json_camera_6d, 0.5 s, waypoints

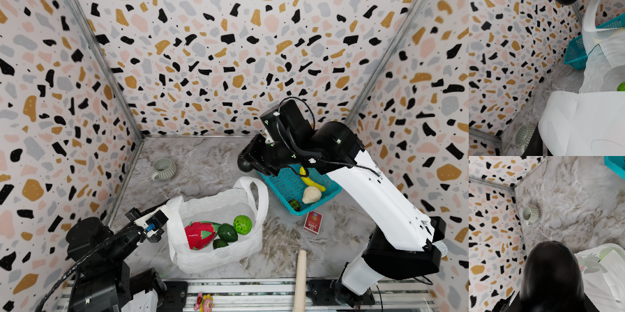R 37 10 541, -53 12 84, 73 57 38, 42. L -184 131 528, 53 -52 67, 61 78 13, 6. Camera 794, 1 -64 -77
{"right": {"position": [0.037, 0.010, 0.541], "rotation": [0.434, -0.810, 0.396, 0.728, 0.574, 0.376], "gripper": 0.042}, "left": {"position": [-0.184, 0.131, 0.528], "rotation": [0.586, -0.342, -0.735, 0.613, 0.780, 0.126], "gripper": 0.006}}

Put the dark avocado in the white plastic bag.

{"right": {"position": [-0.041, 0.072, 0.467], "rotation": [0.159, -0.942, 0.294, 0.717, 0.316, 0.622], "gripper": 0.032}, "left": {"position": [-0.184, 0.132, 0.528], "rotation": [0.585, -0.341, -0.735, 0.612, 0.781, 0.125], "gripper": 0.000}}
